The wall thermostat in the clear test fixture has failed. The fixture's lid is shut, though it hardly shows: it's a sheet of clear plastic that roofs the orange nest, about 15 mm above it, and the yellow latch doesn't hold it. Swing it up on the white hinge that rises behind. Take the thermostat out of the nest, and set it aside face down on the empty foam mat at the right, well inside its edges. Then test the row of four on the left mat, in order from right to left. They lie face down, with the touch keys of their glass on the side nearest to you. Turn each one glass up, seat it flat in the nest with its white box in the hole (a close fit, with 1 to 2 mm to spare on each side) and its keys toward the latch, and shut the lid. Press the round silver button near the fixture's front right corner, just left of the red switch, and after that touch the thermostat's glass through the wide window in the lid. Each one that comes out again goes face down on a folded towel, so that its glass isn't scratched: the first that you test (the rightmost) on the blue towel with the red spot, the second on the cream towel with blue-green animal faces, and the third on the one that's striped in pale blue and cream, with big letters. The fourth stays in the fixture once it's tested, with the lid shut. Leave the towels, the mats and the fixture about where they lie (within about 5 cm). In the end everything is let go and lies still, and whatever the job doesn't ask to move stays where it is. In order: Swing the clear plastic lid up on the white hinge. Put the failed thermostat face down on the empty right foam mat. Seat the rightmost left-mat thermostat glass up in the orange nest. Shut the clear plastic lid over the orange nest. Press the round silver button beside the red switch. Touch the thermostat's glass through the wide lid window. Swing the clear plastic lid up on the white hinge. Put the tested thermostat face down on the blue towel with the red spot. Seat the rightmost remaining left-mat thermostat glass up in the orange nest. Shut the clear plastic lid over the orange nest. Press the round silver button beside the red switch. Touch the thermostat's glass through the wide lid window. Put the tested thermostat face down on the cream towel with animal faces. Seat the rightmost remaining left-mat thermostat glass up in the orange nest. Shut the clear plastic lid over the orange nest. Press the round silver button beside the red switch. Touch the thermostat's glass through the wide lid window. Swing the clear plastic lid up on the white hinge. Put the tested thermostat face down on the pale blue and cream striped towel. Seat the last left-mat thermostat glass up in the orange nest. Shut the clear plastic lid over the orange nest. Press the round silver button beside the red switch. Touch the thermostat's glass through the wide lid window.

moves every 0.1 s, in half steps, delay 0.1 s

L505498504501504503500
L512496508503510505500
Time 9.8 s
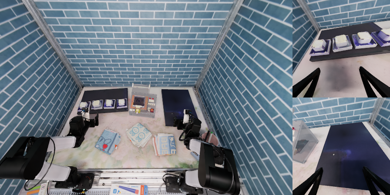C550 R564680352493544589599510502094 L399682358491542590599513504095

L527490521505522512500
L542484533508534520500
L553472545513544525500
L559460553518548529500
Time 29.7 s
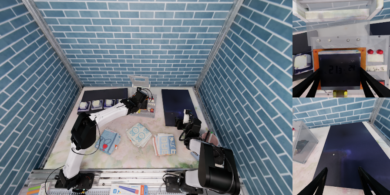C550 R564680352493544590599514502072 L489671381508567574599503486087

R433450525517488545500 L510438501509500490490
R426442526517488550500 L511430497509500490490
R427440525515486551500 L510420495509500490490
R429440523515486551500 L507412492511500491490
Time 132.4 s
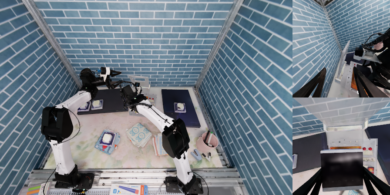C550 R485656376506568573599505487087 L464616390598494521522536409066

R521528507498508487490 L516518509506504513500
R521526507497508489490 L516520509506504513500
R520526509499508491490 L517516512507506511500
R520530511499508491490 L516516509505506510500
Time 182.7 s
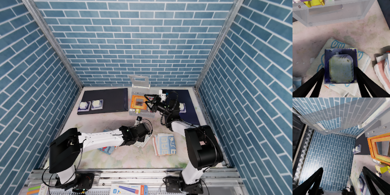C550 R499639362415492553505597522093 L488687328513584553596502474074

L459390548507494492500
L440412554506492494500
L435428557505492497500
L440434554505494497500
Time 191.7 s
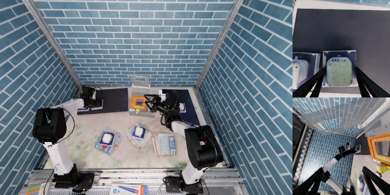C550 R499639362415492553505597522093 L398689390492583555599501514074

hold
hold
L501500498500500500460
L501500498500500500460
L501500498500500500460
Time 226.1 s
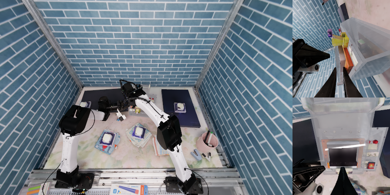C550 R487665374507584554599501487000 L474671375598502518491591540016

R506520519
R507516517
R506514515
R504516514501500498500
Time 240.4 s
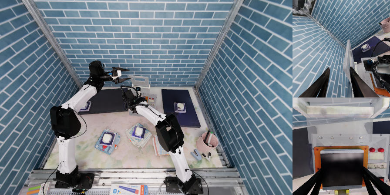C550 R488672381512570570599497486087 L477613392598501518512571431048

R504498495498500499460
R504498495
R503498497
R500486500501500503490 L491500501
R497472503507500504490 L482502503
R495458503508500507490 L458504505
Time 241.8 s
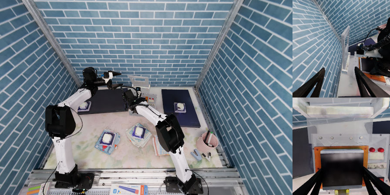C550 R488671380512571569599496486087 L461626393597502522519546413072

R492356468516500516490 L479448474475494486500
R491362470519498521490 L475456479473492485500
R487396477517494531490 L476464477470490484500
R479430474514488542490 L471474472460488481500
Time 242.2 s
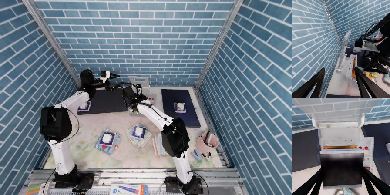C550 R490656374509570571599501487087 L458627390597501524523527407072

R471452472510482554490 L470472469459488478500
R463448479511478564490 L470466469459488478500
R457434490516478573490 L470464469459488476500
R451424495520476576490 L471464467461486477500
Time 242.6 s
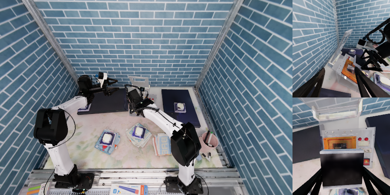C550 R491660365492574567598517492087 L454631385596500529529498404072

R442416496521474578490 L471466465462486475500
R434412495521472578490 L472468464460488474500
R432410497521470578490 L472470464461488472500
R432408497521470578490 L470470463461488472500
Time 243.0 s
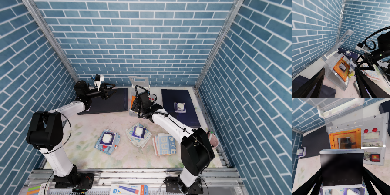C550 R490660361468570564590544498087 L451634380594499534532470410072

R430402496523470579490 L471470461462488473500
R428396495523470579490 L471468459463488471500
R426390495525470580490 L472468457463488471500
R426382495525468580490 L474472456464490469500
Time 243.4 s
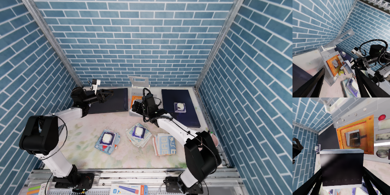C550 R485660358446559560574567502087 L447638373592497539531444424072

R430380494527468578490 L474472456464490469500
R434376491527468578490 L475474454464490467500
R435376487527468578490 L474472452466490468500
R438378484527468578490 L474472452466490468500
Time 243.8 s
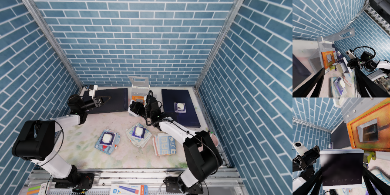C550 R480657356427540555552585506087 L444641365590496544524422442072

R440384483528466576490 L474470452467490466500
R442396483526466574490 L474472450467490466500
R451406482525468565490 L480474451469492467500
R458410480525472559490 L484474453471492467500
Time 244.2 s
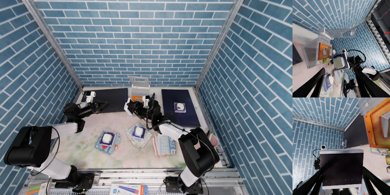C550 R473652355414517549525596510087 L441644356587494548513408464072

R469408479527476547490 L501470465478492472500
R476412482527480538490 L514470475483492475500
R482422484527484528490 L534464492492492480500
R486434485523486520490 L547466503498494487500
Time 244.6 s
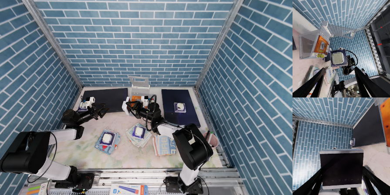C550 R471647354411502546509599513087 L443644351586492551503402479072

R487448487520488515490 L544466508503494490500
R487454487519490513490 L533466515506492494500
R490458491520492511490 L525468519508490496500
R492460493518494508490 L522468522508492496500
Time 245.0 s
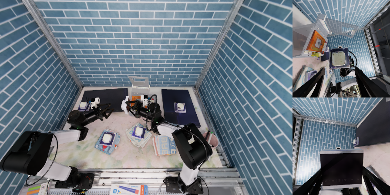C550 R470645353410498543505599515087 L450643350585490551500402480072

R493464496517496507490 L519472521507492498500
R494472500513498506490 L515476519507494498500
R495478503510500503490 L513478517507494498500
R497488503 L513480517507494498500
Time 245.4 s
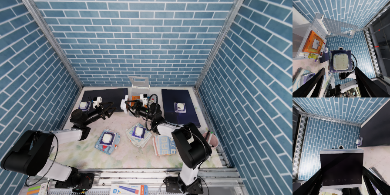C550 R470641353409493541502598522087 L453643351585490552500402481072

R498494499 L516478516507494498500
L514476515508494501500
L510476516508496501500
L504478514508496501500
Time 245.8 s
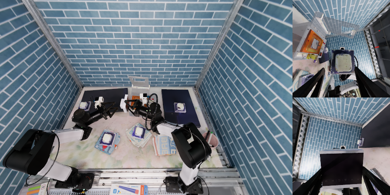C550 R469640352409492540501597522087 L456643352585490552500402481072

L502478513509496499500
L501480511509496499500
L501478511509496499500
L501474509511496499500
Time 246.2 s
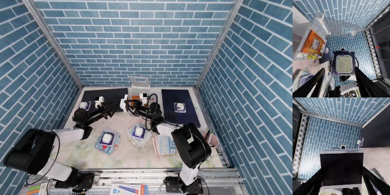C550 R469640352409492540502597523087 L455643353584490553500402482072

L502476507511496499500
L501482503508498501500
L500490500
L498492499
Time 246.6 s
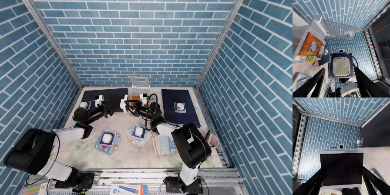C550 R469641352409493540502597522087 L456641354584489554500402479072

R502496501 L499492497
R502496501 L499492497
R500496500 L499492497
R502496501 L499492497
R502496501 L499494497
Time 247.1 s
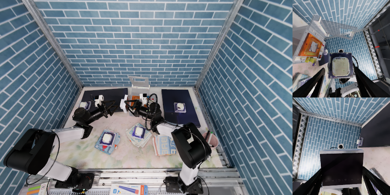C550 R469641352409493540502597522087 L456640354584488553500402478072

R502496501
R500496500
R500496500
R502496501
R502496501
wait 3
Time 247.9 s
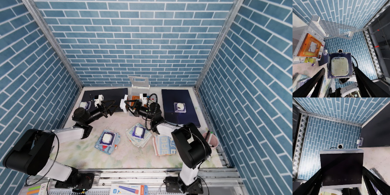C550 R469641352409493540502597522087 L456640353584488553500403477072

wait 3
L509500499
L518502497
L533502496
L546502496
L548504501
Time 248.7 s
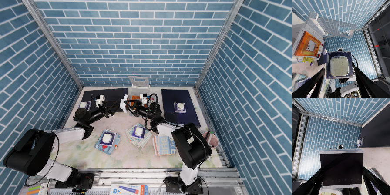C550 R469641352409493540502597522087 L460639352585487552500403476072

L544506506
L528512511496494501500
R497502497 L520516511495496503500
R494504494 L517518506493500502460
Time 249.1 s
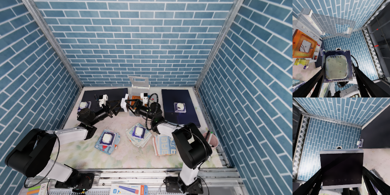C550 R470640353410492542502597523087 L464638352583486554500403475072

R492506493 L515520505493502502460
R493512496494496498490 L514512502497504501460
R493514496494498498490 L513510500497504501460
R493514496494498498490 L513510500497504501460
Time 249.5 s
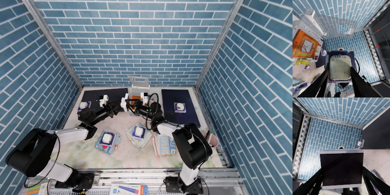C550 R471638353410491542502597525087 L464639353583487555500403477051

R493514496494496498490 L513510500497502501460
R493514496494496498490 L511510499
R492512493494496498490 L509510497
R490512492496496499514 L509508497
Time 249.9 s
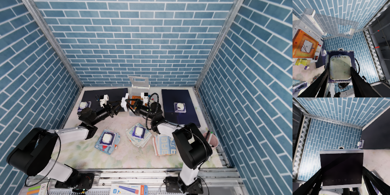C550 R471639354410491543502597524087 L465639353582487555500403477051

R490512492496496499507 L509508497
R490512492496496499507 L509508497
R497510497
R500508500
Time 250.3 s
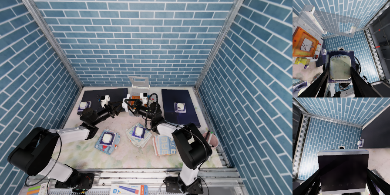C550 R470639353409492542502597523093 L466640353583488554501403478051

R500508500
R500508500
R500508500
R506508500 L491502501
R513508500 L485502501
R534508500 L471502499
R554508503 L461502498501502503490
R579504515498508499500 L478506489503502509490
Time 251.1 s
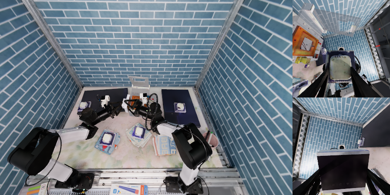C550 R470640351408492538501597522093 L465640353584489553501402478051

R600496528500518500500 L502508475507504517490
R593486526502520501500 L521504463509508518490
R590484527502520501500 L538498454514510521490
R591488530502522501500 L547500452515510524490
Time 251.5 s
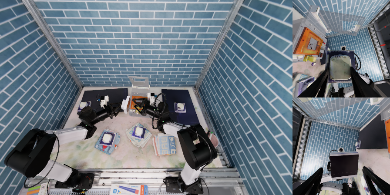C550 R484639356411492545502597522093 L466643351586496551509403477051

R598494534500524500500 L555504455516508528490
R581498528498522499500 L540498469513504523490
R581496528498522499500 L537492476516500522490
R585494530498522499500 L540486479518500523490
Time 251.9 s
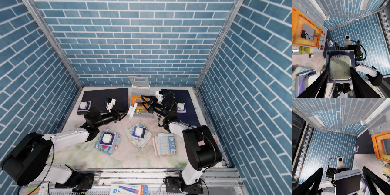C550 R495638361415491552504597523093 L475647343590507543520406473051

R596496533498524499500 L548486474521502526490
R585500530496522499500 L539480477519502521490
R584500527496522499500 L536482480519500521490
R586498528496524501500 L538486481520500523490
